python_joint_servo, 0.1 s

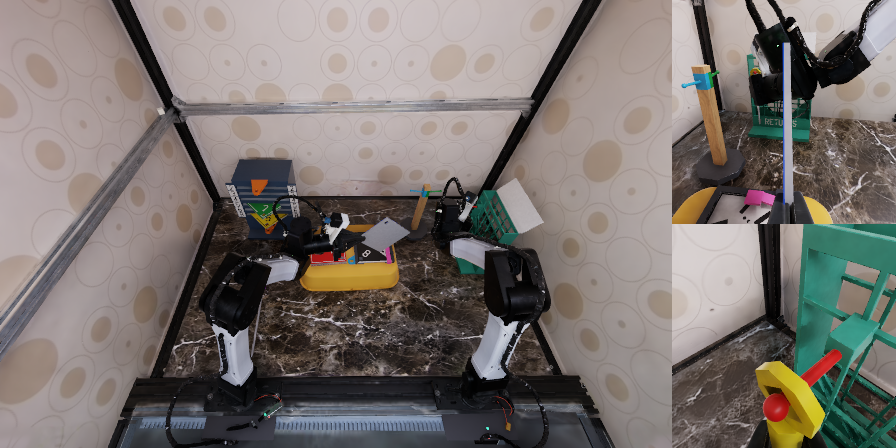R joints 5 110 68 15 46 21, 507 -384 155, 67 -67 -33, -71 -71 0, 14. L joints -24 109 58 52 56 0, 376 -18 210, 16 -99 0, -99 -16 0, 5. Camera -123 54 879, 64 0 -77, -1 -100 -1
right.servo_j([0.091, 1.920, 1.180, 0.254, 0.808, 0.360])
right.gripper.move(0.014)
left.servo_j([-0.421, 1.909, 1.007, 0.902, 0.985, 0.008])
left.gripper.move(0.005)

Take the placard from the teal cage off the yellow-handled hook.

right.servo_j([0.090, 1.918, 1.183, 0.253, 0.813, 0.362])
right.gripper.move(0.000)
left.gripper.move(0.000)
